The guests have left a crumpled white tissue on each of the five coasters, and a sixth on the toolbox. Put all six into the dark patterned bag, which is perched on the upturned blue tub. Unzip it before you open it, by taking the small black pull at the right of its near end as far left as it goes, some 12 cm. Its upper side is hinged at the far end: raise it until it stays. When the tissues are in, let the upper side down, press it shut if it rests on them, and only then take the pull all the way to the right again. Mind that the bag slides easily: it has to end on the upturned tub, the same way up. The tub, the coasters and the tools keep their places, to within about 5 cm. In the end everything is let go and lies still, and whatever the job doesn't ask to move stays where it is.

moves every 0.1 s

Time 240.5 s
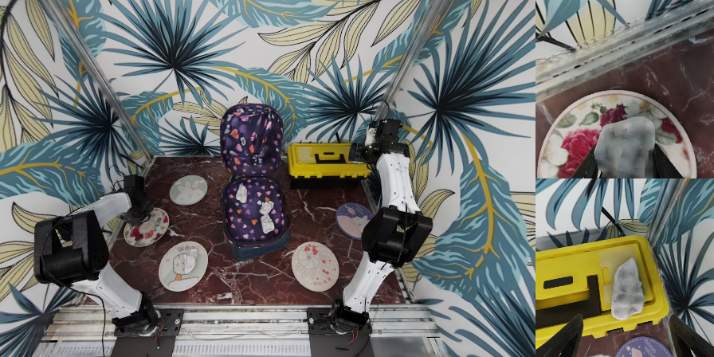C553 R596643390513572568598500482082 L367694344455588517538502592044

hold
R503507504498498501500 L509493500500502500500
R505513509497497501500 L517486500501504500500
R505522512494496502500 L537470500501509499500
R504530509492496502500 L553456501501512499500
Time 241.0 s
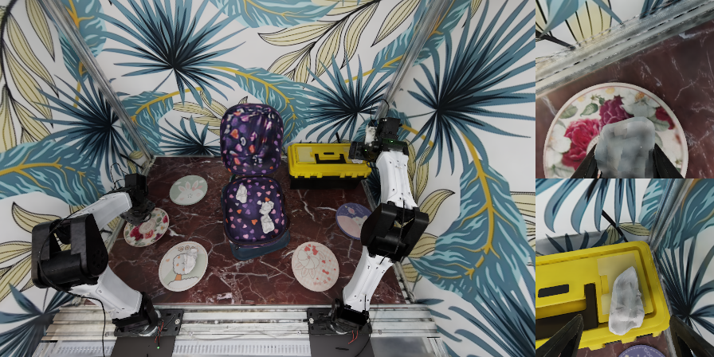C553 R598645395511572568599500484082 L373689344456588520543501590044

R502531505491497502500 L564448500501514498500
R500528502492498502500 L565448498500514498500
R500521500494499502494 L566458492498513498500
R500516500495500502494 L568466488496513498500
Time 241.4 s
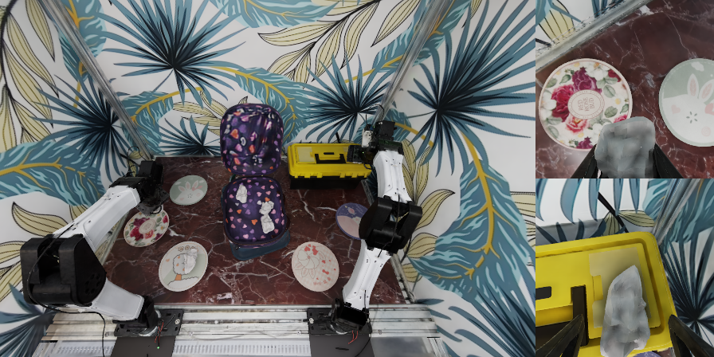C553 R598653397509576564599500486078 L395672348462587532558496581044

R499512499496500502490 L572476487496513498500
R499510499496500502494 L572481487498512498500
R498510497496500502489 L573486488499512498500
R498509496496500502492 L572488490501511498500
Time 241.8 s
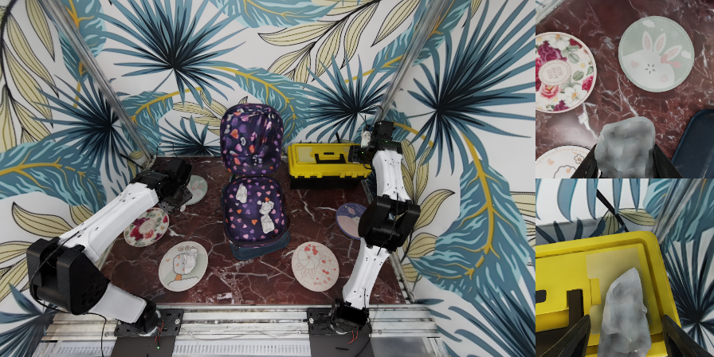C553 R599654398509577564599500486065 L420664346472588538572493569044

R498509495496500502488 L572489493502511499500
R498508496497500501491 L572493495501511500500
R498507496497500501478 L572498497501511501500
R498507496497500501482 L572500498501511501500
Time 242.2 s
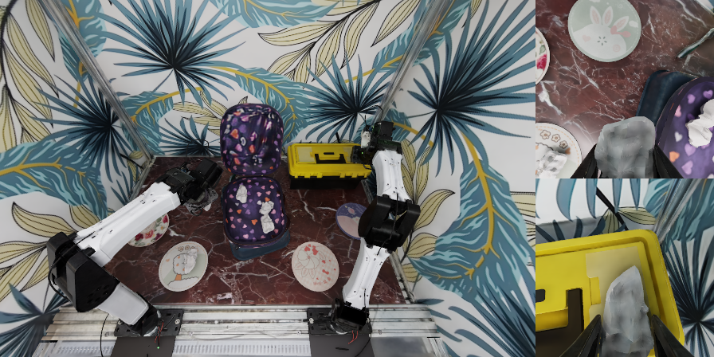C553 R598654398509577563599500486046 L447659345483588545582487556044

R499507496497500501491 L572503498502511501500
R499507496497500501493 L572505498503510500500
R499501497497500501494 L564519498502510501500
R499496497498500501494 L556531499501510502500
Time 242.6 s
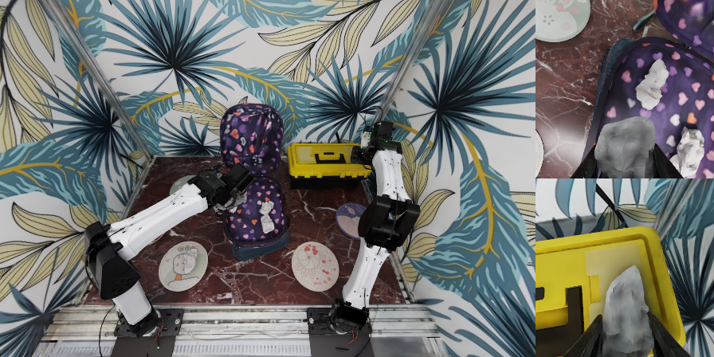C553 R598655398508578562599500486044 L470661344493587549589483543044

R499495498498500501504 L535544501498507505500
R499496498 L521549503495505507500
R499497499 L510542503495503506500
L505535500496503506500
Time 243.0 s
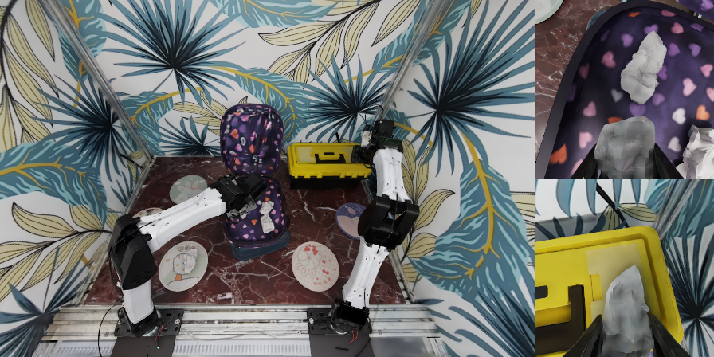C553 R598654397508579561599501486044 L477672345491588546591488540044

L503523498497503504500
L502518497498503504500
R500497501 L502516497498502504500
R500498501 L501517496497502504500
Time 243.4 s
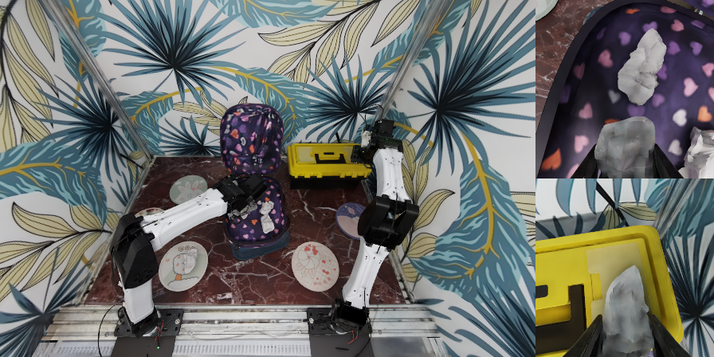C553 R598654397508579561599501486044 L477673345492588546591488540044

L500517496497502504500
L500516496497502504500
L500515497497502504500
L500509497498502503500
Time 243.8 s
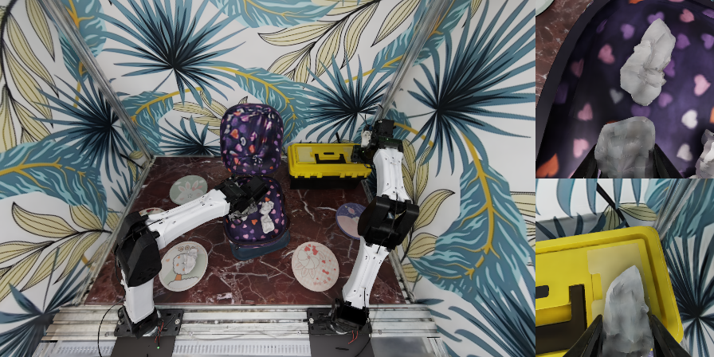C553 R598654397508579561599501486044 L477676345489589544592492539044

L501504498
hold
L501499499
hold
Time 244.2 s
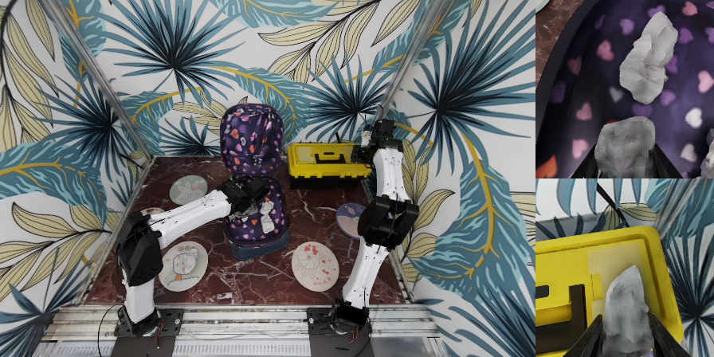C553 R598654397508579561599501486044 L477677344489589543592493538044

hold
hold
R491495496501498500500 L500499500501499500516
R482489492501497499500 L500499500501499500516
R462481483501494499500 L498488499500500500511
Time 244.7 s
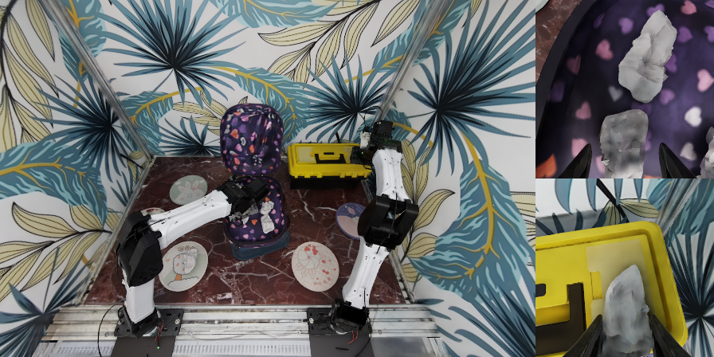C553 R597655397507580560599501487044 L478677344489589544592493538059

R442467474502492497500 L496478498500501500500
R425466466503486496500 L488456491498503499500
R420470463504482495500 L480435485498505498500
R428480463506482494500 L464434471497506497518
